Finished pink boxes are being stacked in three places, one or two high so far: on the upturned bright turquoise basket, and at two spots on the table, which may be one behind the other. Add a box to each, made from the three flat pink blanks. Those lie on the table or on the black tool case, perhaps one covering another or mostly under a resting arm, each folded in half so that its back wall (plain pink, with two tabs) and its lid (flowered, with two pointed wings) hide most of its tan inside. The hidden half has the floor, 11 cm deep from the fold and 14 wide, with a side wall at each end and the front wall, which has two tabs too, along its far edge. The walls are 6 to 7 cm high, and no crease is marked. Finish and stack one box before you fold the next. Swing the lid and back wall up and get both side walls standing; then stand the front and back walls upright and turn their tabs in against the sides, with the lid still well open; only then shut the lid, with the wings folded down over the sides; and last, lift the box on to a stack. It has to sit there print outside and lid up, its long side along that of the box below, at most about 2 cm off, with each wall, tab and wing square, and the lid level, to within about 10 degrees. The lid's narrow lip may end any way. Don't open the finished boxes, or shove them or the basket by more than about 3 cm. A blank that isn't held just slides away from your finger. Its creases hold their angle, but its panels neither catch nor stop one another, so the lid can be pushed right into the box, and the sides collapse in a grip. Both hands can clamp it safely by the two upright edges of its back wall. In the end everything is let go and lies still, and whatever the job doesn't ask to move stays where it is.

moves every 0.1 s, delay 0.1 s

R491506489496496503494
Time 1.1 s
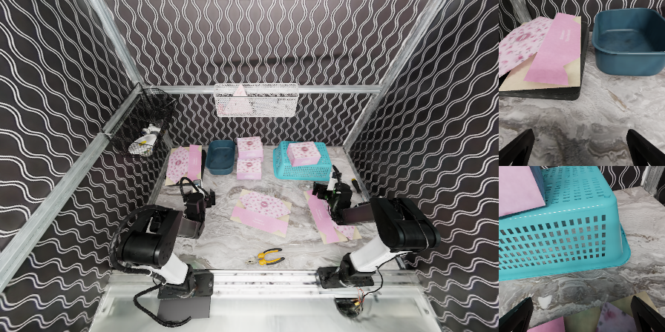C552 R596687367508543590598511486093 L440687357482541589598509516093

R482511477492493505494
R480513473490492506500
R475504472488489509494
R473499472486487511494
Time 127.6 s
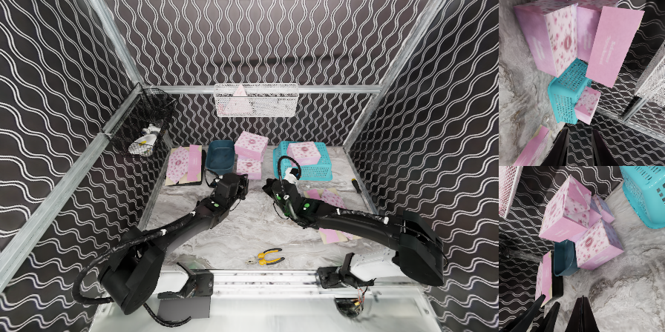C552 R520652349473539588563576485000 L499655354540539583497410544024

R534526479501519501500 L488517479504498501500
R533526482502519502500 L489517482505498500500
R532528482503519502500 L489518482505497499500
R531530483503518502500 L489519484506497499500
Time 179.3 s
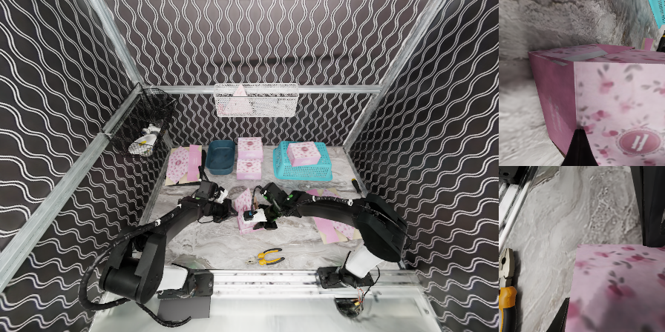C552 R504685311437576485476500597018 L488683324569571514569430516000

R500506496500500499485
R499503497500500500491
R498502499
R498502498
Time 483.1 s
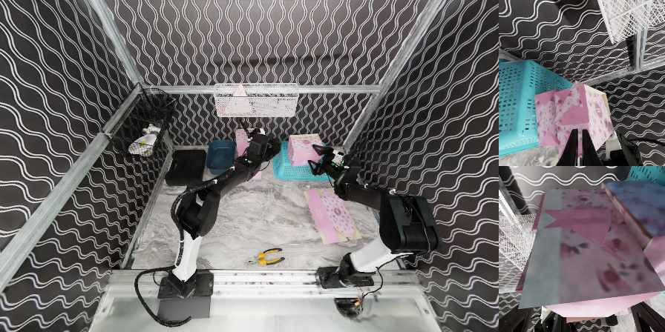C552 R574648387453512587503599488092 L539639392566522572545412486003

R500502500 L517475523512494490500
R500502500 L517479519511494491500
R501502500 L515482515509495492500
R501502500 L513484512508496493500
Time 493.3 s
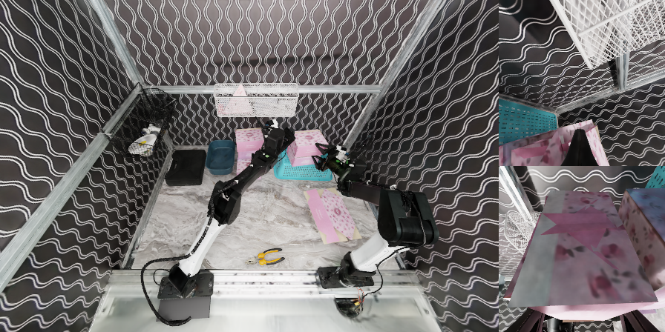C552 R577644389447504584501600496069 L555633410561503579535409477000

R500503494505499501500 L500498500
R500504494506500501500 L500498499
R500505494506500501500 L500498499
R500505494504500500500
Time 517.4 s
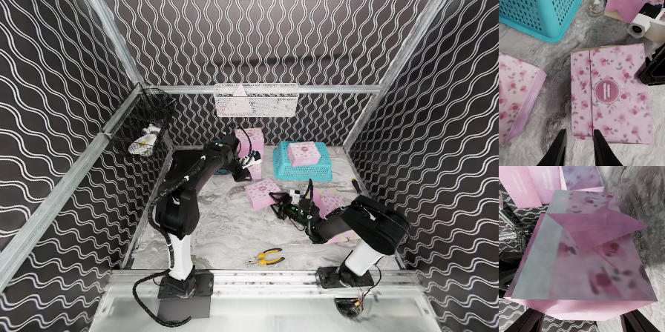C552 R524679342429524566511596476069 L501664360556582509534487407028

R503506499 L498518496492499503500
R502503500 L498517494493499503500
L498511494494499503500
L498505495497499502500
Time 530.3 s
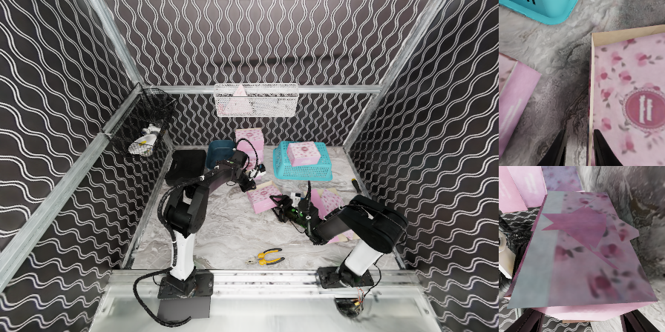C552 R526684341431531565515594470069 L506686362551584516539494408028

L508501493489503493500
L505504493488502493500
L503506493487502493500
L501505495487502493500
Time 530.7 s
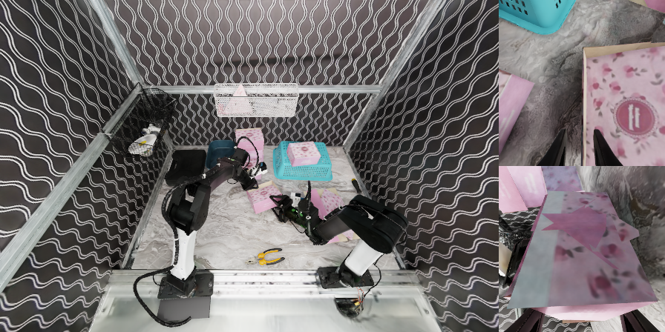C552 R526684341431531565515594470069 L509685362556582510537486408028

L502505497487502493500
L501504495489502494500
L501505491491502496500
L500504489493502497500
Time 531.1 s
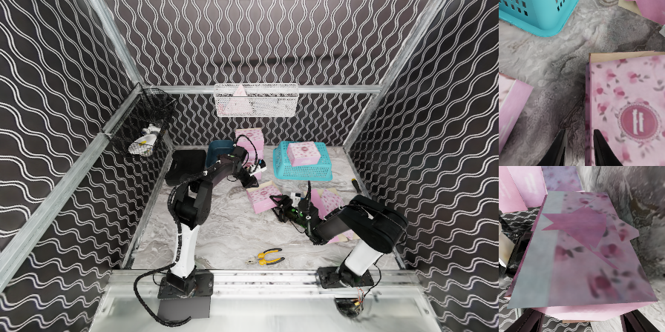C552 R526684341431531565515594470069 L510685363560580503536477409028

L500504491495502498500
L500504492496502498500
L500504493496502498500
L500504494496501499500
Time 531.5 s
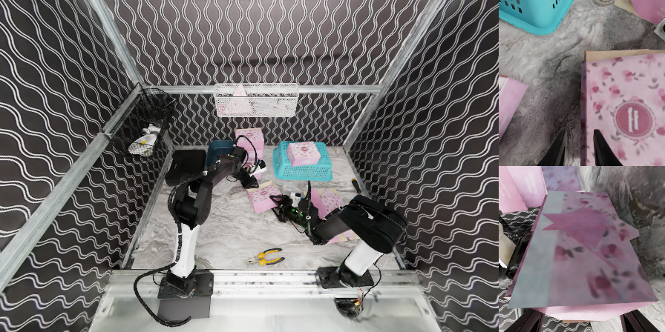C552 R526684341431531565515594470069 L510685362561580502535476409028

L499504496497501499500
L499502498
hold
hold
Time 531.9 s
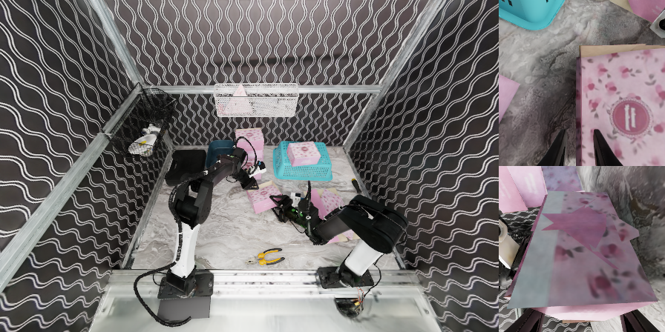C552 R526684341431531565515594470069 L510686361561579498533472410028

hold
hold
L500499500500500500495
L500499500500499500495
L500499500500499500495
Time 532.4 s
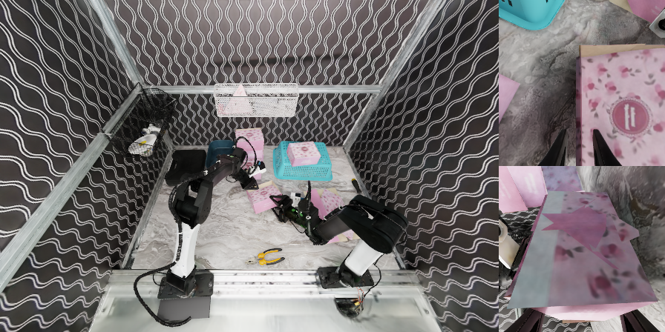C552 R526684341431531565515594470069 L510686361561579498533472410026

L500499501500499500495
L500499501500500500495
L500499500500500500495
L500499501500499500495
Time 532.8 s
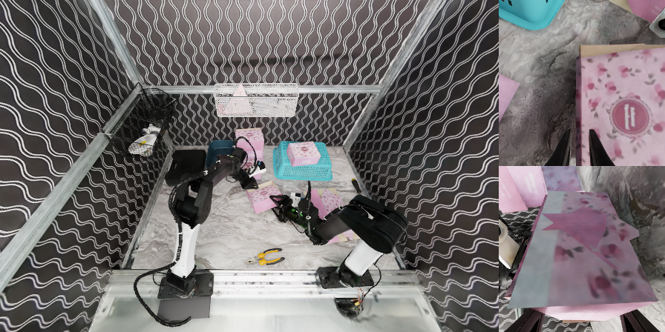C552 R526684341431531565515594470069 L510686361561579498533472410019

L500500500500500500495
L500500500500500500495
L500500500501500500495
L500500500500500500495
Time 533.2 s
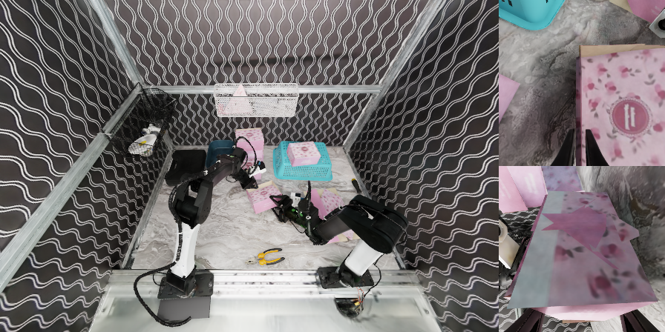C552 R526684341431531565515594470069 L510686361561579498533472410011

L500500500500500500495
L500500500500500500495
hold
hold
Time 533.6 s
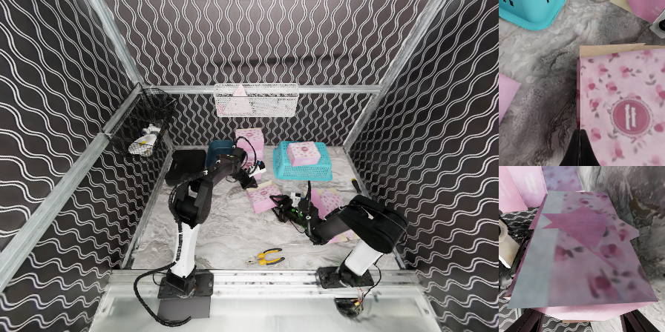C552 R526684341431531565515594470069 L510686361561579498534472410002

hold
L500500500500500500508
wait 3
R499498501501500500500
R499496501502500500500
R499496501503500501500
R499495500504500501500
R500495500505500502500
R499495500506500502500
R499496500506500503500
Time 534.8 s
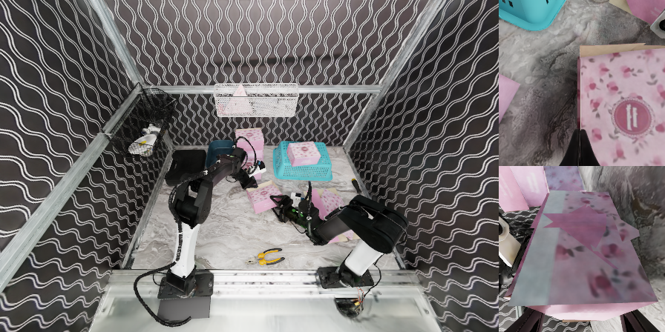C552 R526683341430530565515595472069 L510686361562579498533472410002

R499497500506500503500
R499498500506500503500
R499499500507500503500
R499499500506500502500
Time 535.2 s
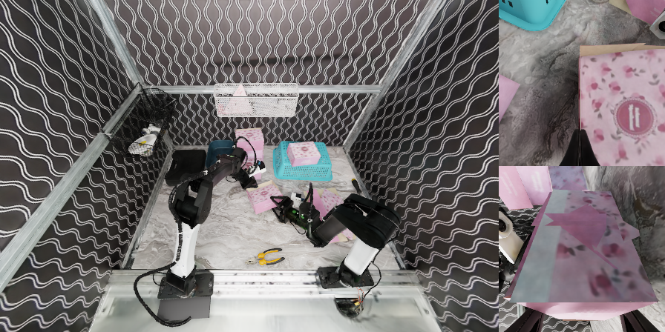C552 R526684340430527566513596475069 L510686361562579498533472410002

R499497501505500502500
R499496501503500501500
R499497501
R499498501
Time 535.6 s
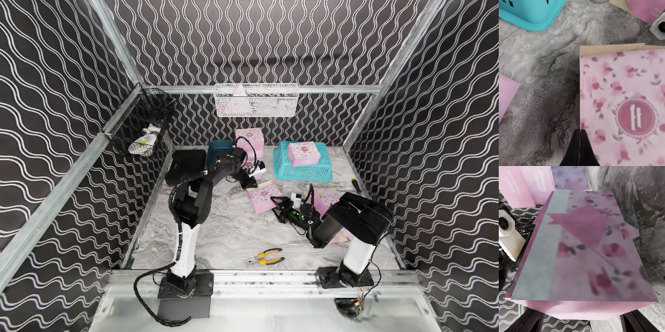C552 R526684340429524566512597478069 L510686361562579498534472410002

R499498501
R499498501
R499497501
R499497501
R499497501
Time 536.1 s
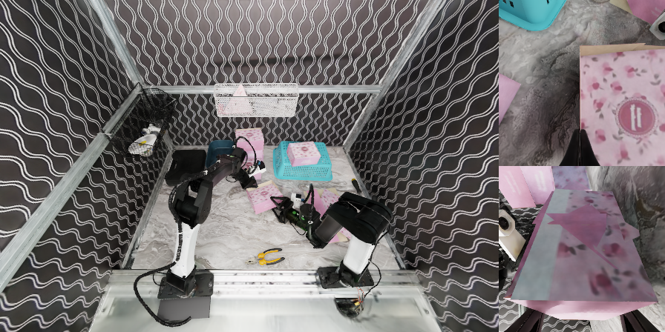C552 R526684340429524567512597478069 L510686361562579498534472410002

R499497501
R499498501
R499498501
R499498500
R499498500
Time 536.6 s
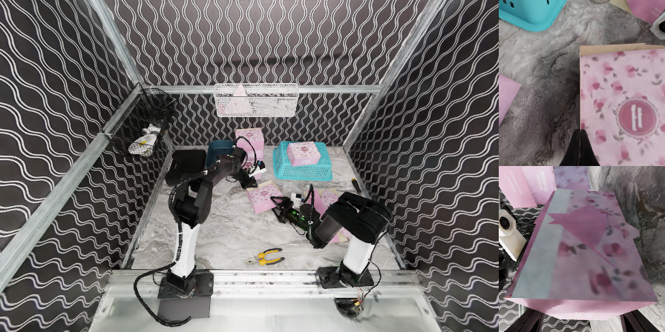C552 R526684340429524567512597479069 L510686361562579499533472410002

hold
hold
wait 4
L500500499500500501529
L500500499500500501529
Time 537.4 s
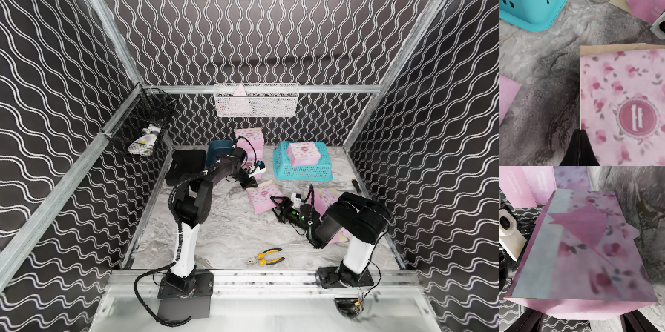C552 R526683340429523567512597479069 L510686361562579499533472410008

L501500500500500500517
R501505500 L502498500
R501506500 L502498501
R501506500 L502498501
